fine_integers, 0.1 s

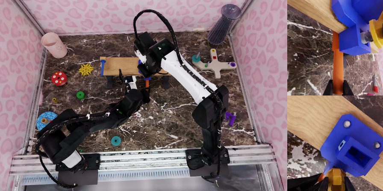R 388 -39 158, 21 13 -97, 53 -85 1, 24. L 326 -33 84, 70 -52 -49, -4 -72 70, 13. Camera 5 -2 879, 34 -1 -94, -4 -100 0
38800,-3908,15785,-29344,-8466,-3748,2352,32620,-3295,8424,22062,3262,9253,1336

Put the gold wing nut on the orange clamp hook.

38785,-3905,15413,-29307,-8459,-3776,1116,32621,-3291,8420,22064,3263,9252,0
